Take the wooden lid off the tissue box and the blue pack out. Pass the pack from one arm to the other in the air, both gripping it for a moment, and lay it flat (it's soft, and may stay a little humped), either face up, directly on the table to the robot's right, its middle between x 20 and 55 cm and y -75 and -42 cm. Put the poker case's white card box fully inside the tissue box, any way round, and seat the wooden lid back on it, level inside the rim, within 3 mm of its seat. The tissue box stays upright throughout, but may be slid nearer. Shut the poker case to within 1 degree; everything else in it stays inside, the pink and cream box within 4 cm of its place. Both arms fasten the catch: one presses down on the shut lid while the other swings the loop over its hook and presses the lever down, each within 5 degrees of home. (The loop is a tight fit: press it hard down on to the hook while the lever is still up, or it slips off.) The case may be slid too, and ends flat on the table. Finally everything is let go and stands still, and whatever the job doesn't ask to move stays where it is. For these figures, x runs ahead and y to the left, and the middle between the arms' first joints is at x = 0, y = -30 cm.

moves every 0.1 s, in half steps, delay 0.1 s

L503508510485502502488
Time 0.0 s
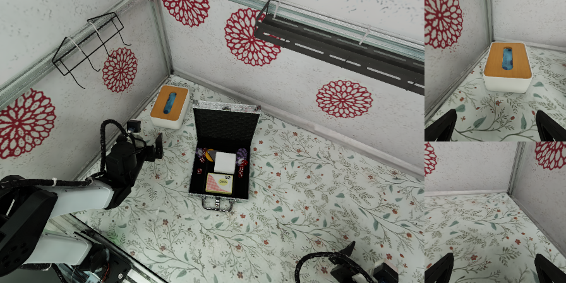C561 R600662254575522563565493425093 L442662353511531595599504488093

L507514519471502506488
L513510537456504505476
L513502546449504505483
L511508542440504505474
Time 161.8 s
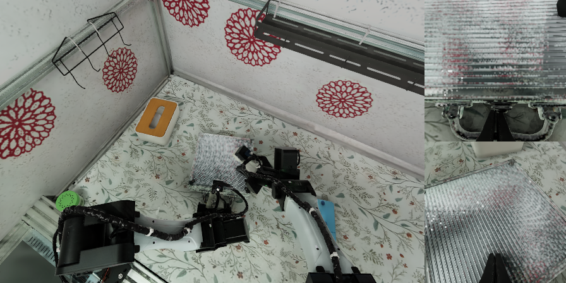C561 R519673322439562548561498579000 L500687303510565575599503484004

R503530486489502497500 L509494507503498493500
R503530486489502497500 L509494507503498493500
R503530486489502497500 L509494507503498493500
R503530486489502497500 L507494508504498495500
R503530486489502497500 L507494508
R503530486489502497500 L506494506
R503530486489502497500 L506494506
R503530486489502497500 L506494506
R503530486489502497500 L506494506
R503530486489502497500 L506494506
R503530486489502497500 L506494506
R502530485489502497500 L505494504
R502530485489500497500 L504496502
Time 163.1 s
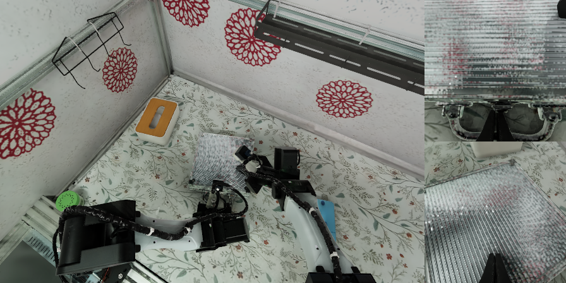C561 R519673323439562549561498579000 L500687303510565576599503484004

R502530485487500498500 L504496502
R502530485487500498500 L504496502
R502530485487500498500 L505496501
R501530483487500498500 L504496500
R500530481487500498500 L504496500
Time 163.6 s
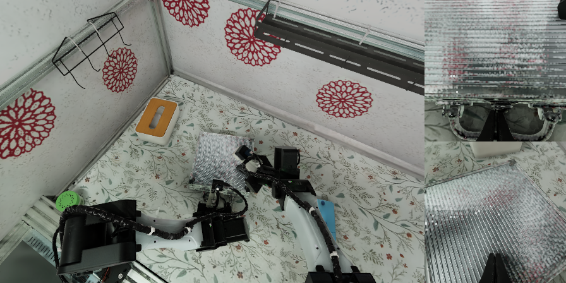C561 R519673323439562549561497579000 L500687304510564577599503485004

R500530481487500498500 L503496498
R500530481487500498500 L503496498
R500530481487500498500 L503496498
R502530480487500498500 L504496500
R500530481487500498500 L503492489501502497500
R500530481487500498500 L500488481503504498500
R500530481487500498500 L500480472510504497500
R500530481487500498500 L497472464514504496500
R502530480487500498500 L498460457520504495510
R500530481487500498500 L497452448522504494510
R500530481487500498500 L497450444522504494523
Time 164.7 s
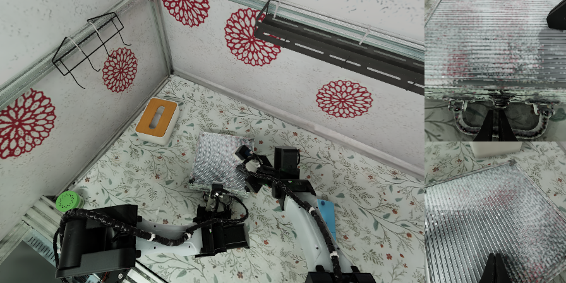C561 R519673323439562549561497579000 L501684301512555583599502485013

R500530481487500498500 L493452449520504495517
R500530481487500498500 L489466462513504499509
R500530481487500498500 L489476474505504501500
R502530480487500498500 L489484478
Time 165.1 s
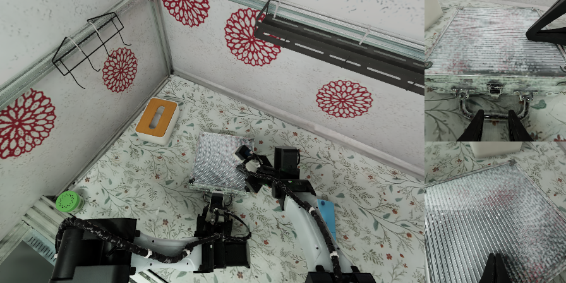C561 R519673323439562549561497579000 L501679298513545588599500486029

R500530481487500498500 L491490477497504502500
R500530481487500498500 L493492476495506503500
R500530481487500498500 L493494476493506504500
R500530481487500498500 L494496478493506504500
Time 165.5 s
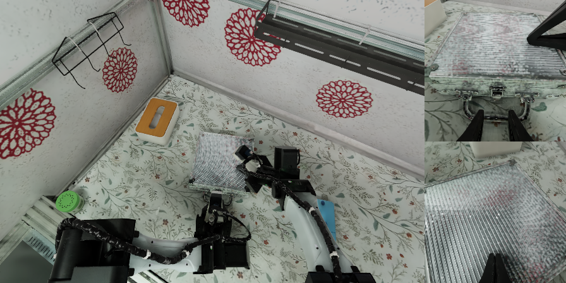C561 R519673323439562549561497579000 L501677297513544589599500485029

R500530481487500498500 L495502484493504504500
R500530481487500498500 L497510490493502504500
R500530481487500498500 L497512495495502503500
R500530481487500498500 L500510496
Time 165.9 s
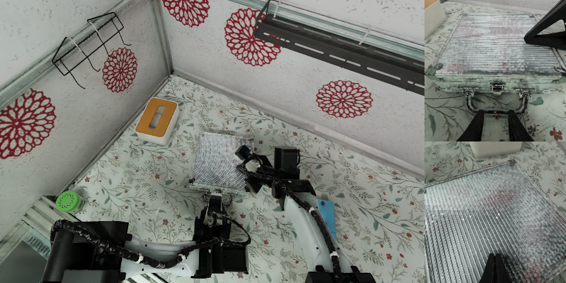C561 R519673323439562549561497579000 L500677295513546588599501484029

R500530481487500498500 L501506497
R500530481487500498500 L504502500
R500530481487500498500 L504500500
R500530481487500498500 L504500500
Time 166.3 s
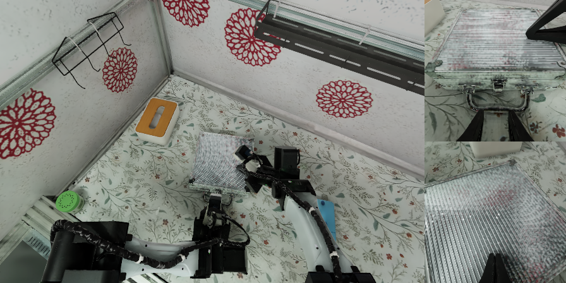C561 R519673323439562549561497579000 L500677295514547587599502484029

R500530481487500498500
R500530481487500498500
R500530481487500498500
R500530481487500498500
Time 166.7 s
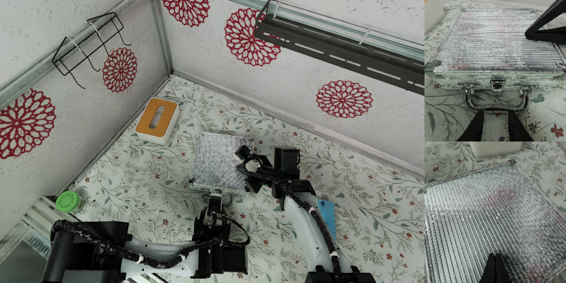C561 R519673323439562549561497579000 L500677295514547587599501484029

R500530481487500498500
R500530481487500498500
R501518483488500500500 L486488497501500506511
R501504486490500499500 L472476491501500513511
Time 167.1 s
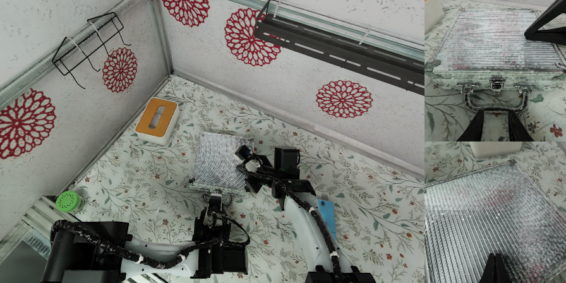C561 R519673323439562549561497579000 L500677295514547587599501484034

R501486486493500500500 L463452485502500511526
R502466485493498500500 L457430479501498506520
R515444475494498501528 L470426481501498497521
R523424465494498501528 L481438483500496493511
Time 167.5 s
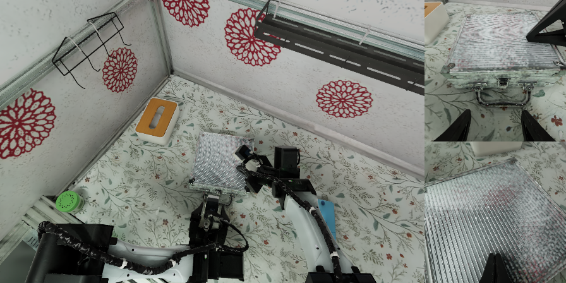C561 R520673321440566546561500579017 L495669291514548587598504482066

R517422469498496504520 L490458492500496493506
R516406472503496505530 L496474498501496495500
R517392481510496506529 L497482502
R523384488516498504515 L499482503
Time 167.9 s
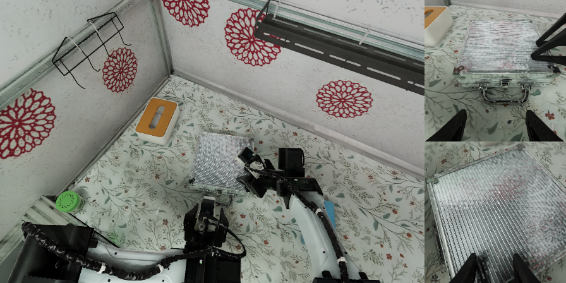C561 R521673315440570539560507580056 L495667290514548587598503482069

R529378501522500506500 L499482503
R521374508526500505500 L501482502
R515370517531498505514 L501484502
R509364523535498505514 L501486502
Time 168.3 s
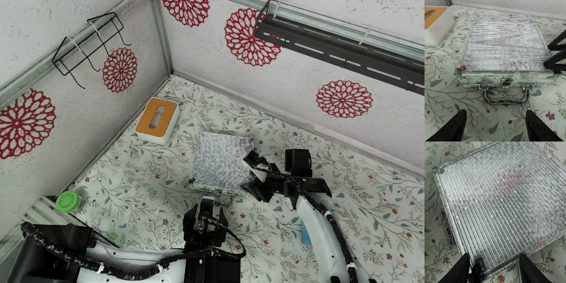C561 R526673311442574535562513577062 L495666290514548587599502483069

R501358532542496508508 L501492502
R495352543547494509500 L499496503
R493350544549494508500
R493350546552494509500
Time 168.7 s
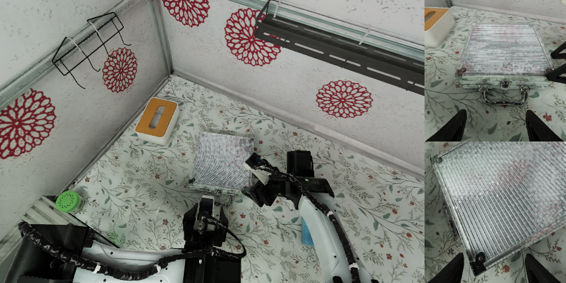C561 R527674309443575532563515576069 L495665290514547587599501484069

R493350546552494509500
R491348547552494509500
R492356545549494508500
R493368539545494508500
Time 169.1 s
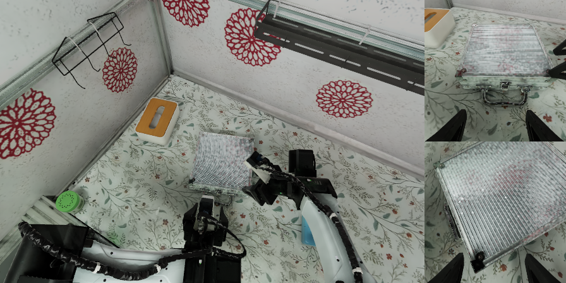C561 R528665312442571540563508578069 L495665290514547587599501484069

R495394531536494506500
R500430519525496503500
R502462511515496502500
R500478507510498501500
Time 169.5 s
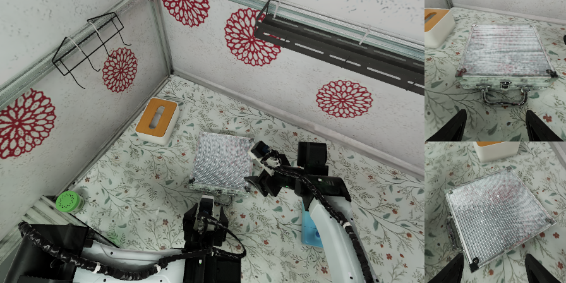C561 R528656315441566546562501579069 L495665290514547587599501484069

R499478505508498502500
R497478507508498502500
R497478507508498502500
R497480507508498502500
R497480507508498502500
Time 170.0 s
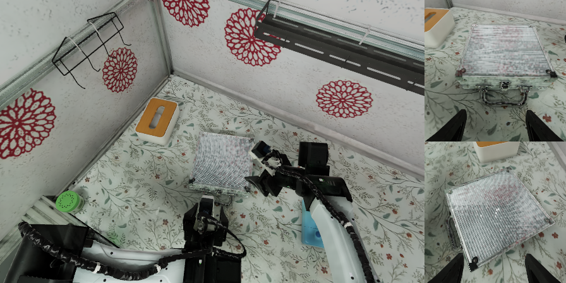C561 R528656315440566546561501579069 L495665290514547587599500484069

R497480507507498500500
R499482505507498500500
R499486505506500499500
R498492501
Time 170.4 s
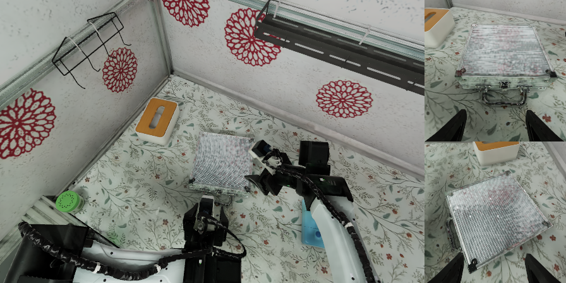C561 R528653316440564548561498579069 L495665290514547587599500484069

hold
R499504498
R501510497
R500512496
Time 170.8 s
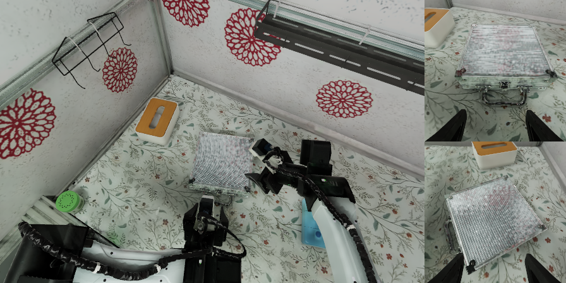C561 R528652316440563549561497579069 L495665290514547587599500484069

R500512496
R500512496
R501510497
R499508498
R500506500
R500506500
R500504500
R500504500
R500504500
hold
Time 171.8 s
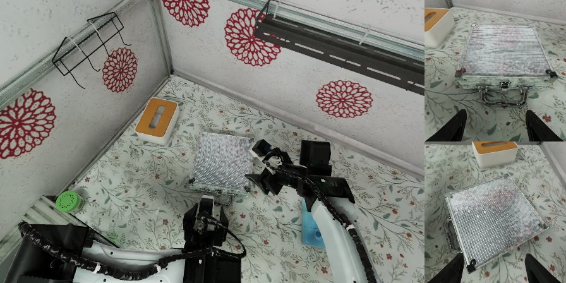C561 R528653316440564548561497579069 L495665290514547587599500484069

hold
hold
hold
hold
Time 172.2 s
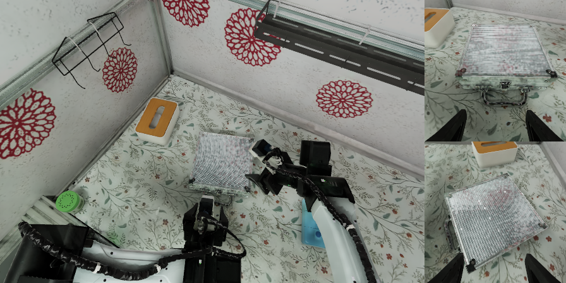C561 R528653316440564549561497579069 L495665290514547587599501484069

hold
hold
hold
hold
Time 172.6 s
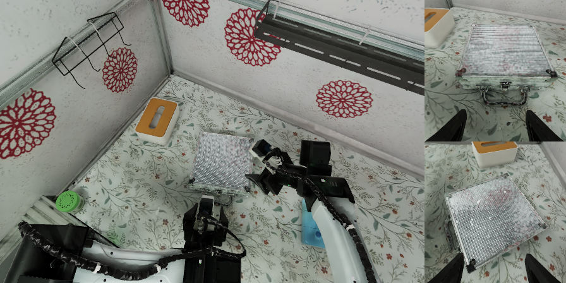C561 R528653316440564549561497579069 L495665290514547587599501484069

done
